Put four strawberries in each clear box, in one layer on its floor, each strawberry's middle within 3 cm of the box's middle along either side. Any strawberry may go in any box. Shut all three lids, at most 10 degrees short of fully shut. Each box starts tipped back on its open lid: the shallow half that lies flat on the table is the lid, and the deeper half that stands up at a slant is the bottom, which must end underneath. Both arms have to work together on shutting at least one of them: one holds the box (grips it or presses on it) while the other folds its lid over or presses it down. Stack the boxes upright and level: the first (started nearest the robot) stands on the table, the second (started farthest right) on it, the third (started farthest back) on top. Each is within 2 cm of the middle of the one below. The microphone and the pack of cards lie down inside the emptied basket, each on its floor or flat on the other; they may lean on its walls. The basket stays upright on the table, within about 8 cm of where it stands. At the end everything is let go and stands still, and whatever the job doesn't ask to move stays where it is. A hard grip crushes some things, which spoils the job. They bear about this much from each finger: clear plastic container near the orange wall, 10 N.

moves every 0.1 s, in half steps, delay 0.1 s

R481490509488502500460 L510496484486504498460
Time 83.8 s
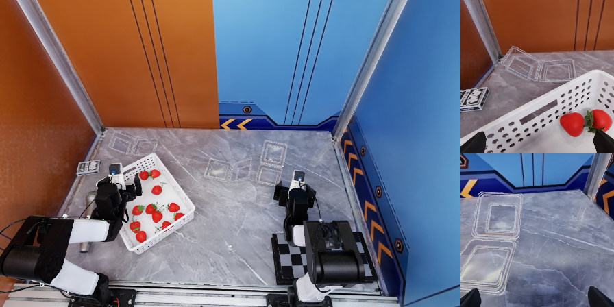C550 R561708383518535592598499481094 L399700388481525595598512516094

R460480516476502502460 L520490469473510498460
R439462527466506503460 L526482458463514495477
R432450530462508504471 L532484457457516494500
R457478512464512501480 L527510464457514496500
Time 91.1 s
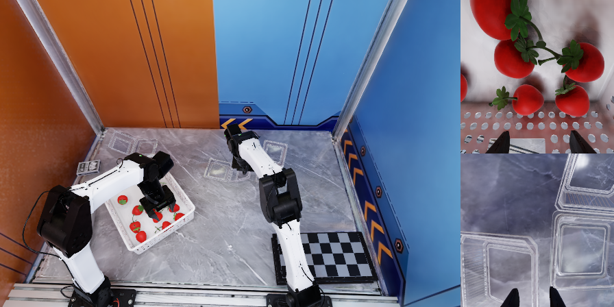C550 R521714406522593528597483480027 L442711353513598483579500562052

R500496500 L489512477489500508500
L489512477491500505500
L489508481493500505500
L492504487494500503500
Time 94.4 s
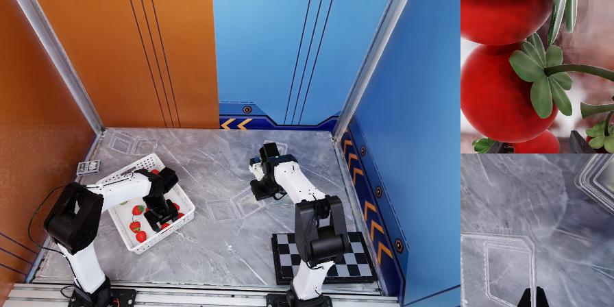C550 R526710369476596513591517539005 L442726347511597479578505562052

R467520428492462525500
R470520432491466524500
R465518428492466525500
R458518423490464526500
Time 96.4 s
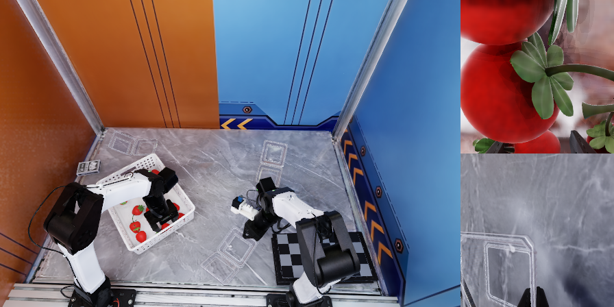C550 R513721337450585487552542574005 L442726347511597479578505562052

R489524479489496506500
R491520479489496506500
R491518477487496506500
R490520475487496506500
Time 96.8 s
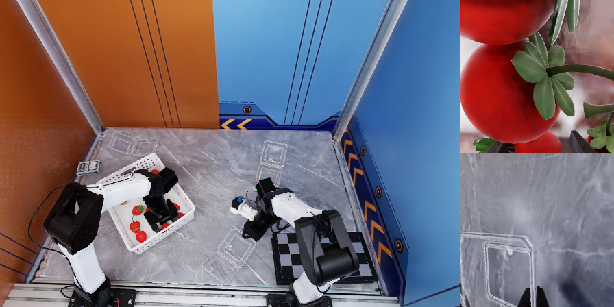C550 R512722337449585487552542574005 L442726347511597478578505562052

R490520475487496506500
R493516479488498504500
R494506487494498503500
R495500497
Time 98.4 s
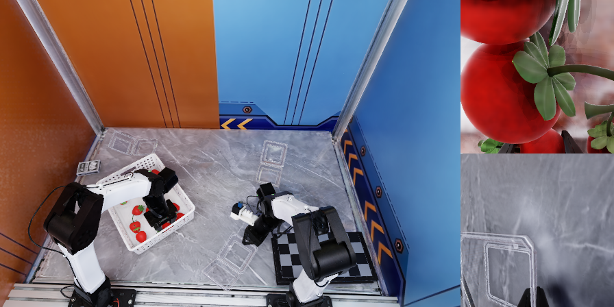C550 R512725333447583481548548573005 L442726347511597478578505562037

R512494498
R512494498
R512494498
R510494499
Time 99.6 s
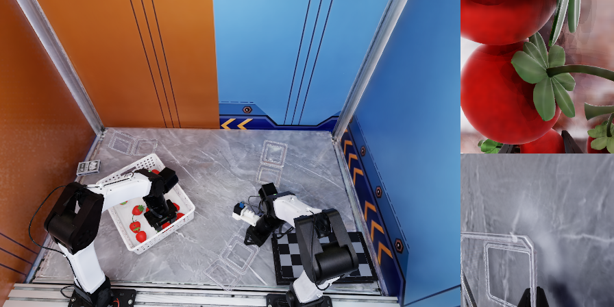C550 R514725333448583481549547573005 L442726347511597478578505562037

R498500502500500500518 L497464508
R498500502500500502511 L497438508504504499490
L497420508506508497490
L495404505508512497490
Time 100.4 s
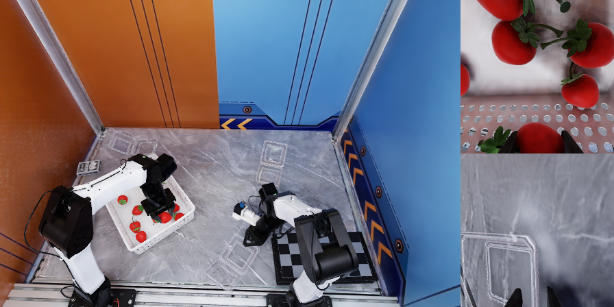C550 R514725333448583482549547573022 L443709350511597480582503557037

L528410482512520496490
R505488503 L549432473514520496490
R513478504 L562454471513516494490
R517468506 L574468469513514494490
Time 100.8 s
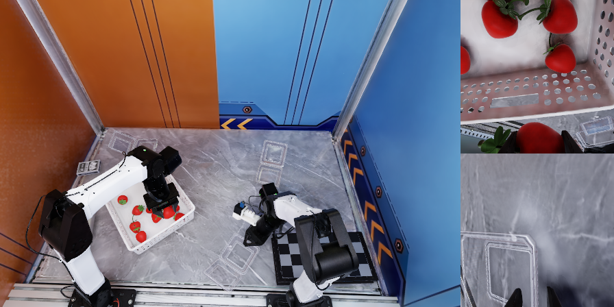C550 R515725333448583482549547573022 L450699348511598482588500548037

R520454509498498498500 L579474476515510492490
R522444509497496496500 L584476484515508492490
R525438508495494493500 L587484487515506492490
R541452520492492489500 L591490489515506492490
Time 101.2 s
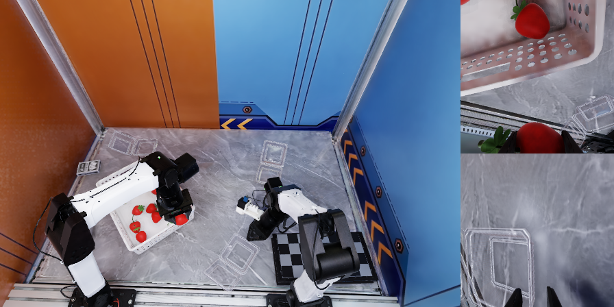C550 R517719336448583482550547573022 L462696341511598484592497539037

R555466532490492487500 L592494491515506492490
R567482543486490484500 L594490490515506490490
R550496521486490486500 L567490500515502490490
R547498519486488488500 L567488500515502490490
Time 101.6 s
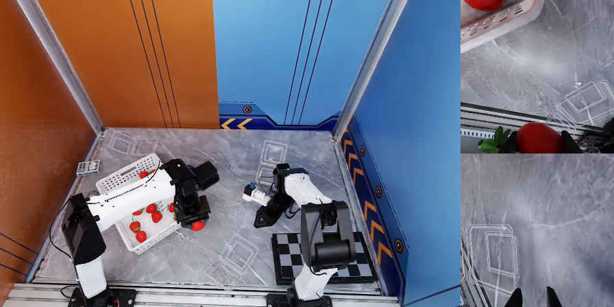C550 R525713345451585481551546573022 L476697336511598486595494532037

R550498525486488488500 L572488497515504490490
R559498546488490488500 L590488495515506490490
R559502542488492488500 L599490485515510490490
R548500525488490488500 L599490485515508490490
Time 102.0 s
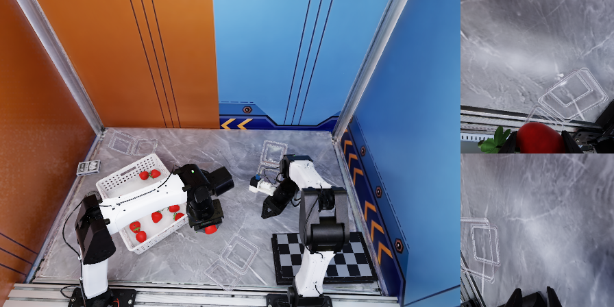C550 R532713354454586477550546573022 L487697334513599489596491527037

R541500516486490488500 L595488488515508490490
R529500502487492492500 L591492487515508490490
R519500491487494494500 L587498485513508490490
R511500480487496494500 L583502484513510492490
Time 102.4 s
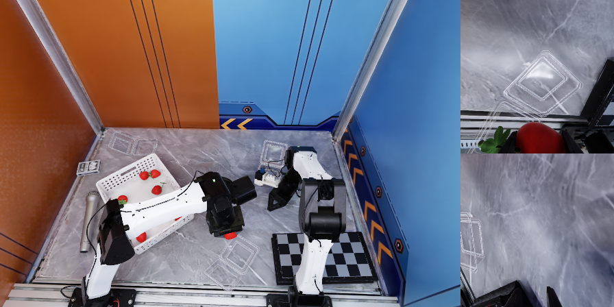C550 R537713360458587475549545574022 L502697330516598493597486519037

R506500483489496496500 L565522490508506497490
R506500487491498495500 L544536498505502503490
R504500487491498495500 L525544502503498506490
R504500489493498495500 L519540505503496506490
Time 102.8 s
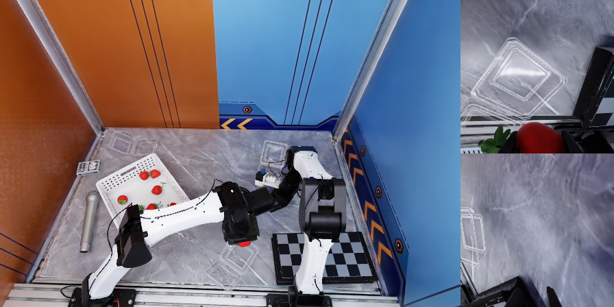C550 R538713359459587473549547574022 L512703326514599493598487514037

R503500493 L517522506
R501500496 L517512508506498499490
L517508506506498497490
L517508506506498497490
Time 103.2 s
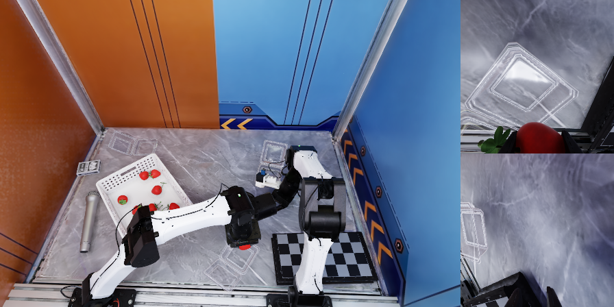C550 R539713358460587470550548573022 L512709326509599492599492515037

L513510506
L513512508
L515514508506498497490
L513518506
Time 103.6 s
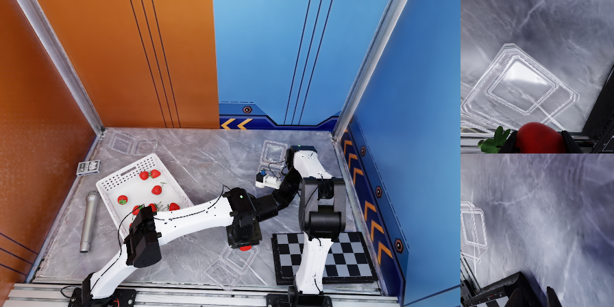C550 R539713357461587470550548573022 L512711326508599492599493515037

L513514506
L513506506
L511502506
L511502506
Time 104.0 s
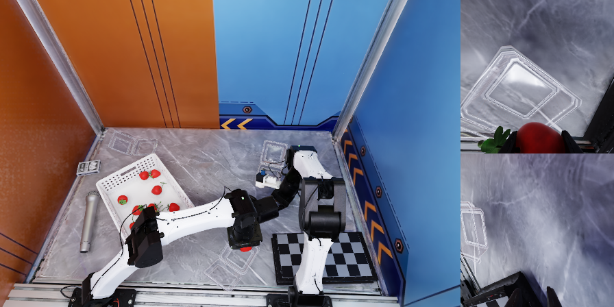C550 R539713357461587470550548573022 L513713326508599492599494515037

L509502505
L507500505
L505498503
L505494503
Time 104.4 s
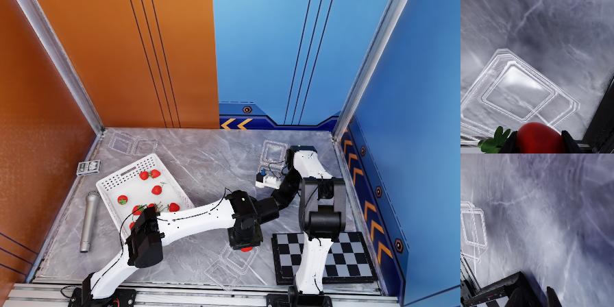C550 R539713357461587470550548573022 L513714326508599493599493515037

L502494502
L502494500
L500494500
L500494498
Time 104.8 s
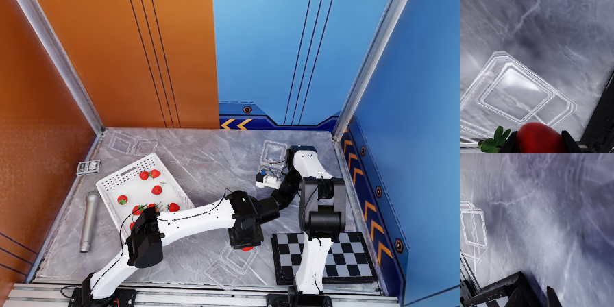C550 R539713357461587470550548573022 L514714327509599494598492515037

L500494498
L500496500
L500496500
L500496500
L500496500
L500496500
L500496500
L500496500
L500496500
L500496500
L500496500
L500496500
L500496500
L500496500
L504512497
L505524495498500500490
L507534495
L507532495
L507536495
L507536495
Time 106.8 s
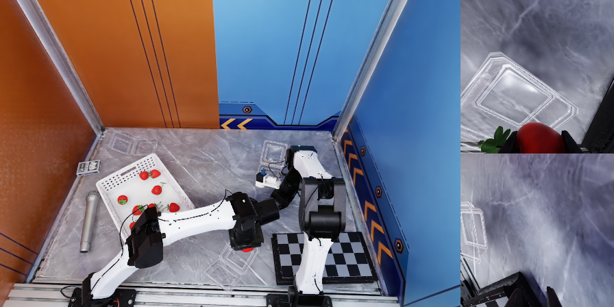C550 R539713358461587470550547573022 L514716326509599494598492515037

L505540495
L507540495
L505542495
L505542495
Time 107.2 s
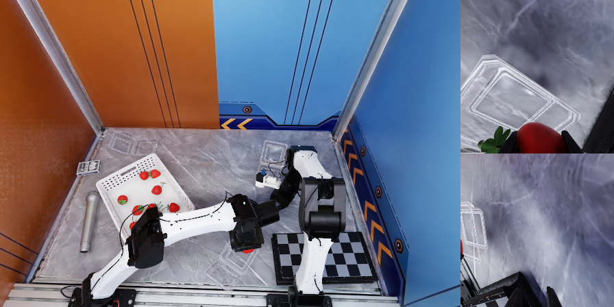C550 R539713358461587470550547573022 L515718326510599494598491515037

L503542493
L503534495
L503532495
L501528496
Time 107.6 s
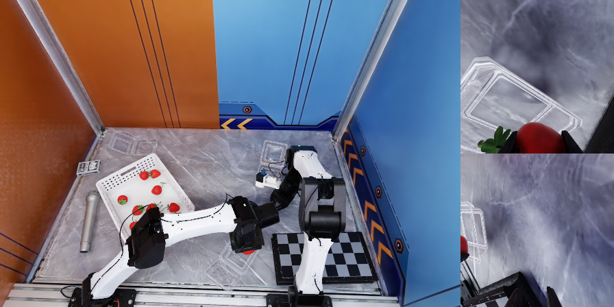C550 R539713358461587470550547573022 L515720326510599494598491515037

L501528496
L499528496
L499528496
L499528496
L497526494
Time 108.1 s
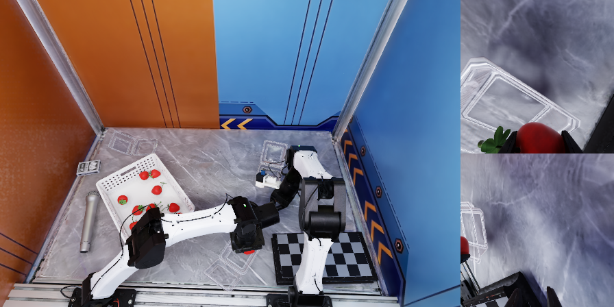C550 R539713358461587470550547573022 L516720326511599494598490515037

L497518496
L499508496
hold
hold
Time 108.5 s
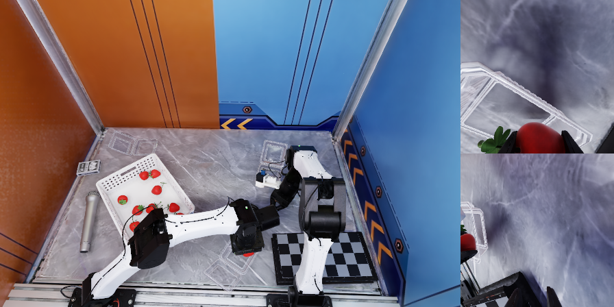C550 R539713358460587470550548573022 L515724325509599493599492515037

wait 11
L500498502500500500514
L500498500500500500508
hold
hold
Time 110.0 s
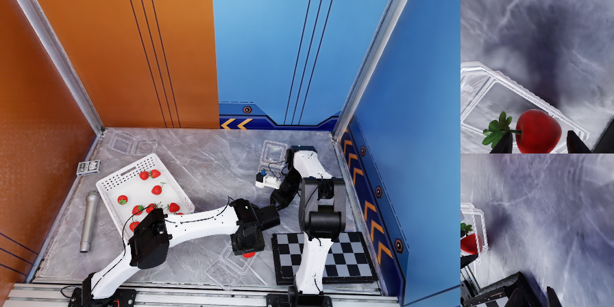C550 R539713358460587470550548573022 L516723325509599493598492515046

hold
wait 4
L496482501
L494464503
L494436503502496498500
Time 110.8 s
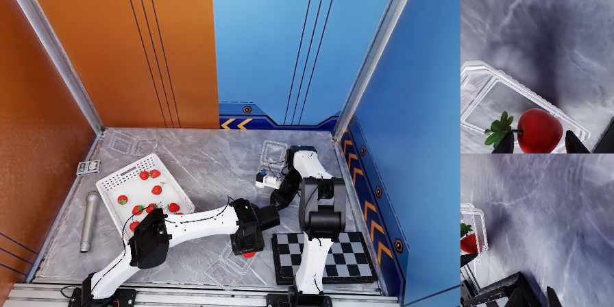C550 R539713358460587470550548573022 L515722325509599493599492515045

L495416505501490494500
L481390507503480492500
L471362510504472487500
L448370520506468489500
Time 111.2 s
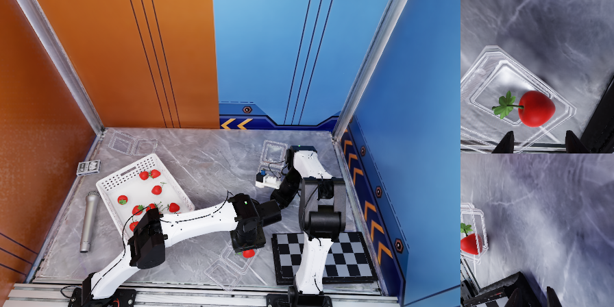C550 R539713358460587470550548573022 L515714325509599494598492520045

L430392533505468491500
L409426544504466497500
L429462537502474502500
L431480537503478504500
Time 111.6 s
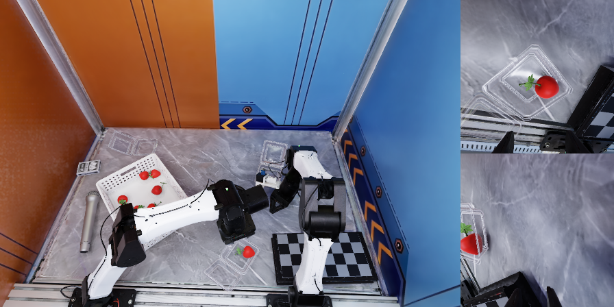C550 R539713358460587470550548573022 L506700329513599496593489534045

L430484535504480501500
L415480539506478501500
L437470540507480495500
L442466543509480493500
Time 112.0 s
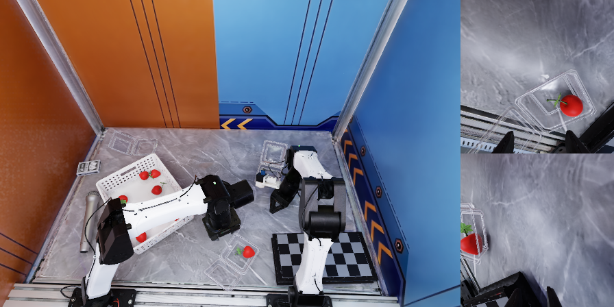C550 R539713358460587470550548573022 L494702332508600494590496544045

L437472540509480495500
L419480542508478499500
L435478538508482499500
L437478538510482497500
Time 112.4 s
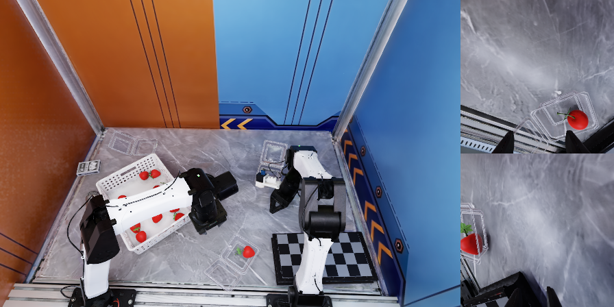C550 R539713358460587470550548573022 L483700337507600495585497553045

L431480537508482499500
L415484539506478501500
L433480536508482499500
L430482535508484501500
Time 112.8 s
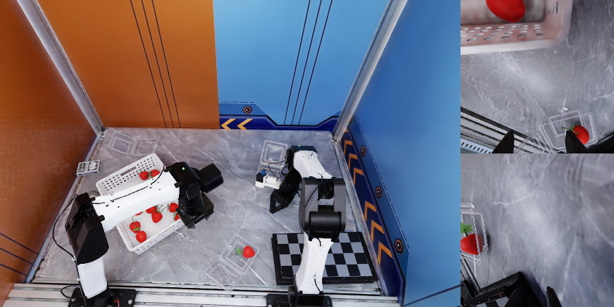C550 R539713358460587470550548573022 L473700342506600496579498561045

L426484531508484501500
L412486537507480503500
L430484531508486501500
L430484531508488501500
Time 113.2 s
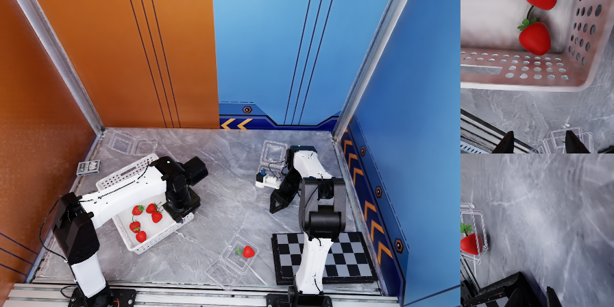C550 R539713358460587470550548573022 L462699347505600496572499570045

L423486527507488503500
L410488533507484505500
L425486527507486505500
L425486523505488505500
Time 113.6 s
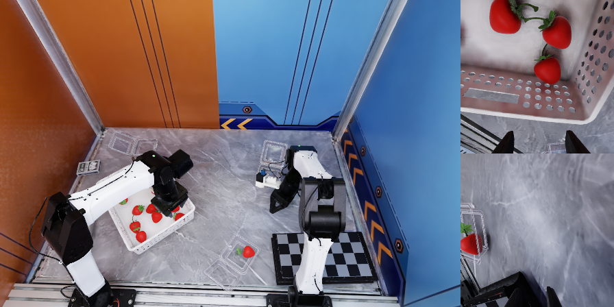C550 R539713358460587470550548573022 L452699352504600497565500576045

L420488522505488505500
L405490526503484508500
L422490518505488505500
L439510513505492505500
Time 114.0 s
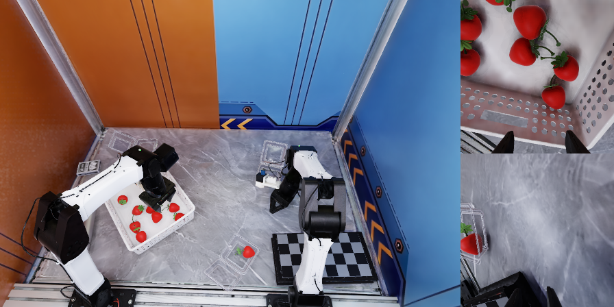C550 R539713358460587470550548573022 L441699357502600497557501582045

L451526507505496505500
L455536511505496503500
L458532518508496503500
L472518518510498501500
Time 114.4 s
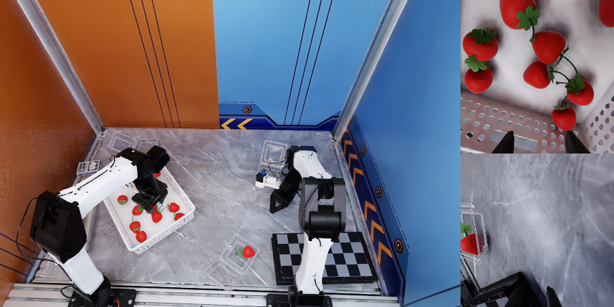C550 R539713358460587470550548573022 L434704357500600494553505585045

L482516515510500501500
L490514512510502501500
L489518510508502501500
L489516510508502501500
